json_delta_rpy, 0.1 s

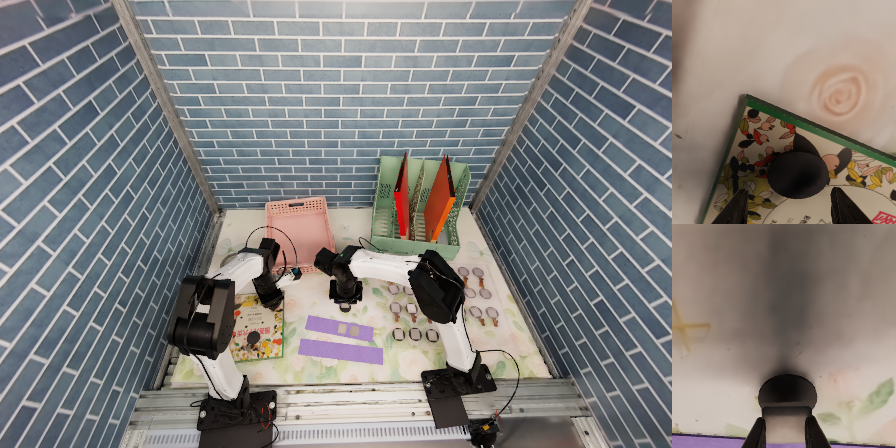R 263 -17 37, -1 -1 -100, -17 -99 1, 24. L 300 227 41, 2 0 -100, -91 -42 -2, 49. Camera -139 68 891, 66 -8 -75, -11 -99 1

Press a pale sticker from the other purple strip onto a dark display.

{"right": {"position": {"x": -0.4, "y": -0.1, "z": -2.7}, "grip": 0.20}, "left": {"position": {"x": -0.2, "y": -0.1, "z": -1.0}, "rotation": {"roll": 0.0, "pitch": -0.2, "yaw": 0.0}, "grip": 0.55}}
